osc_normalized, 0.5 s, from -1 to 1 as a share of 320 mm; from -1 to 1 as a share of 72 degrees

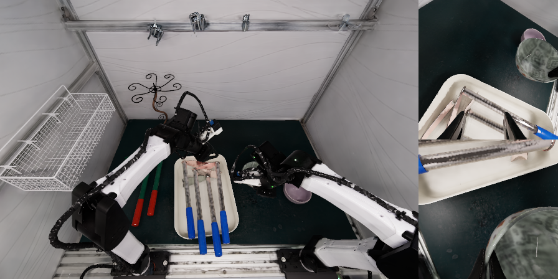R 219 -124 180, 20 18 -96, 97 -18 17, 5. L 338 39 246, 21 -68 -70, -86 -46 19, 43. Camera -58 61 794, 64 -1 -77, -2 -100 0

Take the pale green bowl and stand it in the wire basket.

[0.017, 0.203, -0.002, 0.000, 0.005, 0.210, 1.00, 0.014, -0.021, -0.030, -0.005, -0.004, 0.006, 0.06]
